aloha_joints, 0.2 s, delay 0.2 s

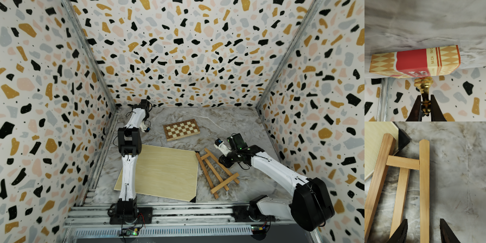R joints 22 74 46 -38 -7 -15, 259 -179 90, 32 25 -91, 62 -78 0, 42. L joints -2 149 135 -65 -45 109, 540 406 60, 16 69 -71, -96 26 5, 11. Camera -117 75 888, 63 -3 -77, -2 -100 2
[-0.027, 2.605, 2.355, -1.127, -0.780, 1.906, 0.12, 0.383, 1.298, 0.798, -0.666, -0.116, -0.260, 0.44]

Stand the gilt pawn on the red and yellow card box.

[-0.030, 2.601, 2.308, -1.046, -0.809, 1.911, 0.00, 0.383, 1.298, 0.798, -0.666, -0.116, -0.260, 0.44]
